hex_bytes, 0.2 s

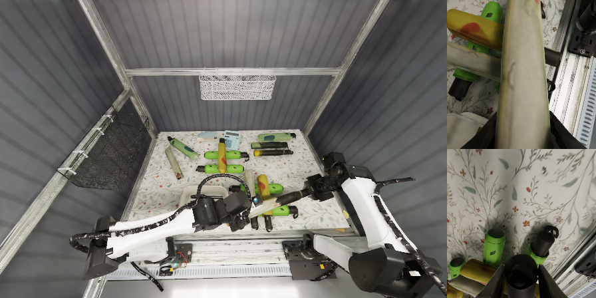R 380 643 266, -10 98 17, 28 19 -94, 33. L 78 623 167, 56 80 21, 35 1 -94, 45. Camera 795, -1 77 63, 100 1 0

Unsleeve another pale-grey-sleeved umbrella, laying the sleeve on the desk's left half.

8EC7F87FF7FD7F47F5FFF7327FB76D7FC7F77FFF33
